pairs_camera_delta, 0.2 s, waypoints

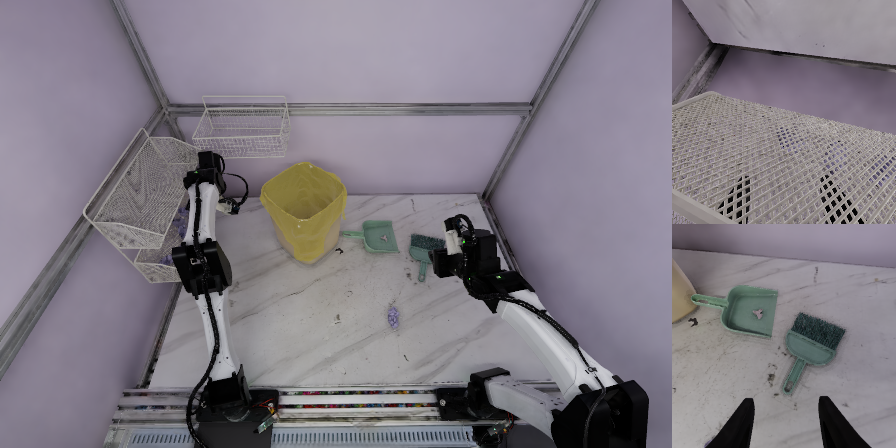R 289 82 843, -16 -18 97, 98 -14 14, 45. L -455 -64 982, -64 23 74, -12 92 -38, 46. Camera 904, 0 -63 -78

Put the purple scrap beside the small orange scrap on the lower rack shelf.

R: position x=+9 y=+11 z=+0 rotation rx=-0.9 ry=+1.1 rz=-0.2 grip=+1 | L: position x=+0 y=+0 z=+0 grip=+1
